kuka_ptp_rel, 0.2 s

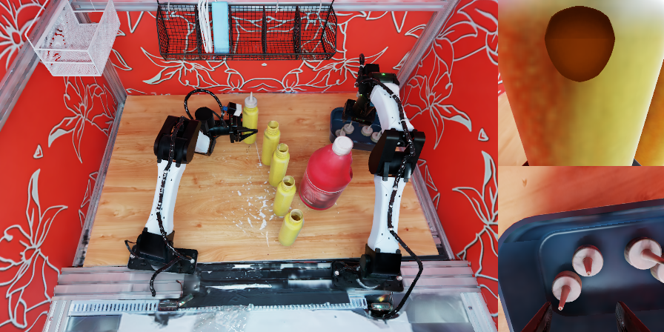R joints 1 144 140 -72 2 13, 534 -302 82, 23 -3 -97, -22 -98 -2, 55. L joints -8 148 81 75 73 -9, 482 65 81, 13 -99 5, -99 -13 2, 48. Camera -165 44 871, 51 3 -86, 8 -100 1

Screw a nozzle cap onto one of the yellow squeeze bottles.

R: PTP_REL {A1 -0.10, A2 -0.71, A3 -1.48, A4 1.05, A5 -0.06, A6 -0.33}
R: GRIP(54.5)
L: PTP_REL {A1 0.00, A2 0.12, A3 -0.10, A4 0.73, A5 0.18, A6 -0.36}
L: GRIP(44.3)
